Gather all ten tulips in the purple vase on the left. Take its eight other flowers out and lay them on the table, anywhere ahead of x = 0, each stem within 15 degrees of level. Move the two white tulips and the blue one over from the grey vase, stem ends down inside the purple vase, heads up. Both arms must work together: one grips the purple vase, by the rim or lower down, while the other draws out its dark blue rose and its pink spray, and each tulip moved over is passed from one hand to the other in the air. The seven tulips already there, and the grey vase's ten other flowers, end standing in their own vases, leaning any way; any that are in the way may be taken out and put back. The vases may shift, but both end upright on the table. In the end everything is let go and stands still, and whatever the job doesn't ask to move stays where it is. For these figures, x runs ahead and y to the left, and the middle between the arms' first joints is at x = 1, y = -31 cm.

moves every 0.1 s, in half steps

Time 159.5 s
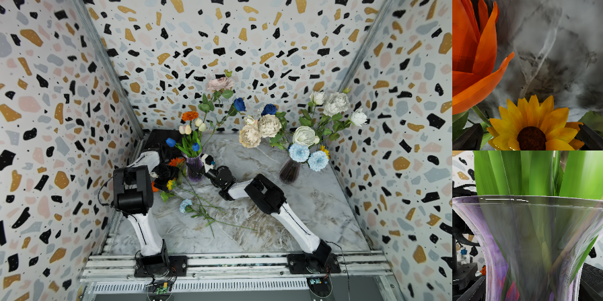C550 R461684393422467553557499582075 L436715373515599502538492592082

hold
L498500505
L498500507
L498500507
L498500507
L498500507
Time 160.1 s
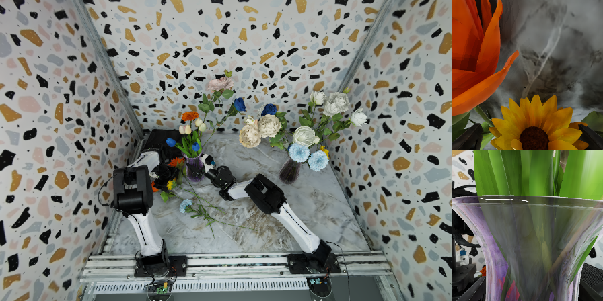C550 R461684393422467553557499582075 L436716373515599502538492592082

L499500504
hold
hold
R500500500500494500500 L498472501
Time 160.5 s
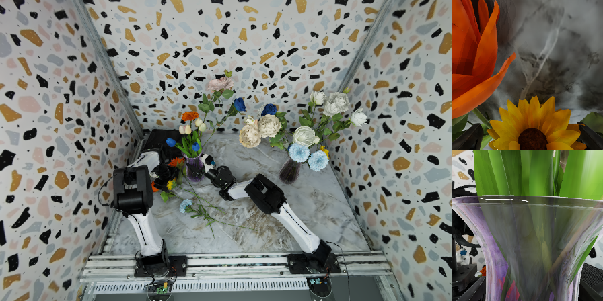C550 R461684393422467553557499582075 L435716373515599503538492592082

R500500500500488500500 L496446501
R499500496500482500500 L492416501504500501500
R499500496500478500500 L491394503513500500500
R497500499498480501500 L491396499515502499500
